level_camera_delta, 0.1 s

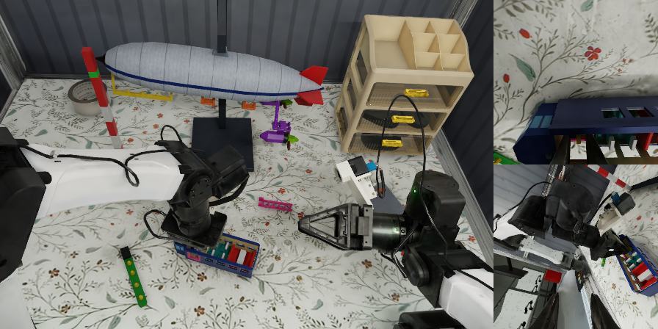R 121 509 294, -99 7 12, 11 90 41, 28. L -61 659 335, 2 100 7, 94 0 -33, 13. Camera 696, 4 78 63, 100 -5 0

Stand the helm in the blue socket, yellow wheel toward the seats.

R500500500500500500499 L500496501501499500505
